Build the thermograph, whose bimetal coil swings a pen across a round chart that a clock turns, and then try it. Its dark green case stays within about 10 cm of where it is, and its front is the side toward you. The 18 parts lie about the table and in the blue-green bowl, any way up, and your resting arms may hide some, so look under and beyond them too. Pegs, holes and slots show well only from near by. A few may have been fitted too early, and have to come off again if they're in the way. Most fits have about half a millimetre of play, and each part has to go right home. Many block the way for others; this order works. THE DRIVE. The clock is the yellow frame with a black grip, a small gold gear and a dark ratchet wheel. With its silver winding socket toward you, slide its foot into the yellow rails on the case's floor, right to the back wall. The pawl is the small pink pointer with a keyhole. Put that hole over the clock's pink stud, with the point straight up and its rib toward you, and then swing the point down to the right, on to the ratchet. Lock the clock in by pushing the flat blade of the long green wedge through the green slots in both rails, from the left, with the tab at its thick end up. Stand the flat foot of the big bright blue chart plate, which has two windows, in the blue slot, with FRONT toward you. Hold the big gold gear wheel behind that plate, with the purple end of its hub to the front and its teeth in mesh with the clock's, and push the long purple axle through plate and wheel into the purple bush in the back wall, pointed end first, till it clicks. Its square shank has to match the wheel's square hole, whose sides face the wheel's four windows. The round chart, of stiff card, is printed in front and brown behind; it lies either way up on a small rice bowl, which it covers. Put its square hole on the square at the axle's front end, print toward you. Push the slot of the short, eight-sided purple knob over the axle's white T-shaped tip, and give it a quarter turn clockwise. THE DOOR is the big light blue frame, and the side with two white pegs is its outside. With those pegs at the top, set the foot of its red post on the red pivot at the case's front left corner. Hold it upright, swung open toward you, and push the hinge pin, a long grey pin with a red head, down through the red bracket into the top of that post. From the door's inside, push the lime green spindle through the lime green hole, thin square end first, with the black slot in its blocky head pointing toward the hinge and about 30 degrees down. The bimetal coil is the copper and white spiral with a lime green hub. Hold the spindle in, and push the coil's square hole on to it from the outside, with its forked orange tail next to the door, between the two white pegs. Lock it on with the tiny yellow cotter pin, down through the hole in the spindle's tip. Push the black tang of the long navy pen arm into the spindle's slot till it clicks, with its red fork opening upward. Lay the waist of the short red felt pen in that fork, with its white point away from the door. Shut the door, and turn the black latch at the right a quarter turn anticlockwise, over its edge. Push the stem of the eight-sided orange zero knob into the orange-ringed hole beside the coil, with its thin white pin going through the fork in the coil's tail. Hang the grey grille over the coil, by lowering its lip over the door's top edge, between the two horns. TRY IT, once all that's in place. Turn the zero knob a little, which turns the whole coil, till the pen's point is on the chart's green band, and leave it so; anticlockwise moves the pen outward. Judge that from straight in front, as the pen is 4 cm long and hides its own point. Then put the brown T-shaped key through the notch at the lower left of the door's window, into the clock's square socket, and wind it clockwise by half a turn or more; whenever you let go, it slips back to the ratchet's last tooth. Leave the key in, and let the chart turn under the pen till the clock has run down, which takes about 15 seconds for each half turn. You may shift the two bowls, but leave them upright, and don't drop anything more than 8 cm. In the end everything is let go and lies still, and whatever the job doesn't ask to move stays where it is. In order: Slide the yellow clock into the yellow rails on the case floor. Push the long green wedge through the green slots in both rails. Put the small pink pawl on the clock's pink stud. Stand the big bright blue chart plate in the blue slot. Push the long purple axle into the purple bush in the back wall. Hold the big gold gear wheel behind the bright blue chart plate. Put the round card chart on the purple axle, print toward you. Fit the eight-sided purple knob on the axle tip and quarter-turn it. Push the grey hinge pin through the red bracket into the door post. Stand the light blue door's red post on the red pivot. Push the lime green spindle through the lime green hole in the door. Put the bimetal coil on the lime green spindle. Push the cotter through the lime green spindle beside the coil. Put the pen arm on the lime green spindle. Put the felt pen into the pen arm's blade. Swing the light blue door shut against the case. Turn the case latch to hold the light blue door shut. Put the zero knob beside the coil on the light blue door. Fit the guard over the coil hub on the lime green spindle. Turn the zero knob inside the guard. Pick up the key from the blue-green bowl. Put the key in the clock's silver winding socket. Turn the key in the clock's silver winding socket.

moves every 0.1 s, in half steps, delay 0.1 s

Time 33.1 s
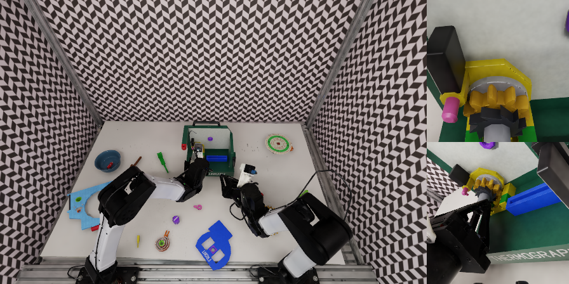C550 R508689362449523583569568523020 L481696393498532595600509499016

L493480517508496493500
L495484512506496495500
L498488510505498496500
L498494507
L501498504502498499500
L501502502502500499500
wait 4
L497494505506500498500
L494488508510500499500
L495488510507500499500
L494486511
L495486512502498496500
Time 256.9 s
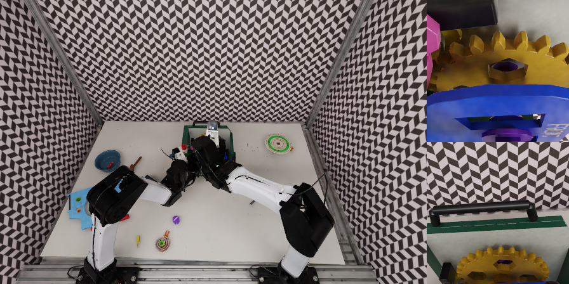C550 R496656386498529596600509499055 L491683388551507586514401500019

R584510496524534537500 L473478441504502499500
R587512493526534539500 L475474450506502498500
R588514492526534539500 L479470460507500496500
R589514489526534539500 L489470478509500495500
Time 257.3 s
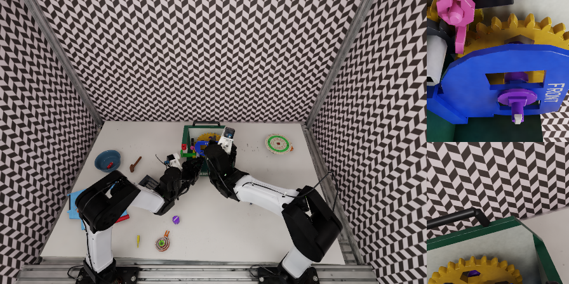C550 R508659385508519598596526487055 L486684379552511585516401503019

R589514489526534539500 L495476488507500496500
R589514487526534539500 L498476494507500496500
R589516487526534539500 L497476497507500496500
R590520485526534539500 L497476497507500496500
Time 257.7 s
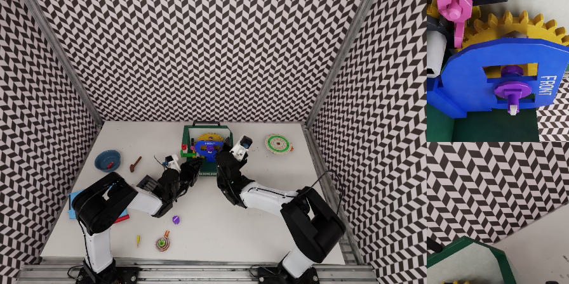C550 R520661384520511597586545477055 L486683377553510584515401502019

R589522484524532537500 L499478496507500496500
R588528485523532536500 L499480496506500498500
R585534485523532536500 L497486497
R583540486520532535500 L499492498
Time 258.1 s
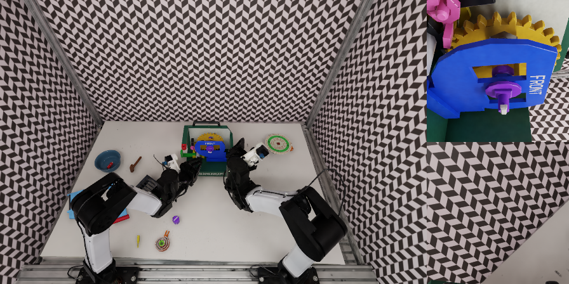C550 R533661383534503594571565472055 L486681377553507585514401500019

R582550487518532532500
R576554490516530531500
R569558491515528529500
R556562497516524531500
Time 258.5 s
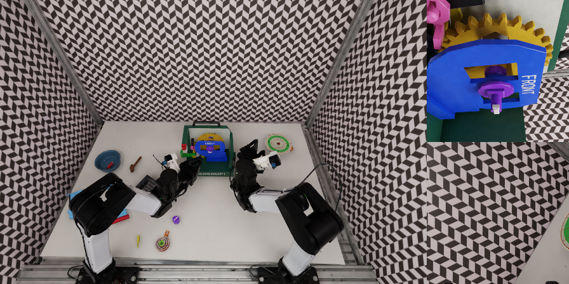C550 R544664382548499588553580472055 L485680377553506585514401499019

R544564502516522531500
R536574508518522532500
R535576512519522534500
R534576515523524536500
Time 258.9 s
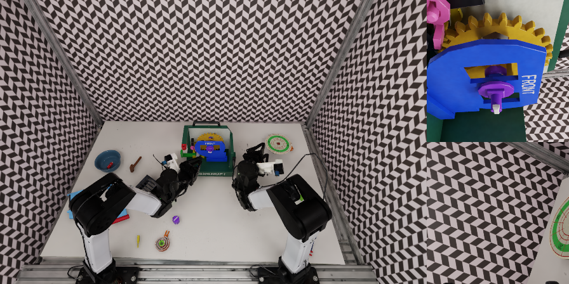C550 R550671384557499582535591477055 L485680377553506585514401499019

R539576514526524536500
R538584510522524529500
R538586507517522522500
R530570501507516515500
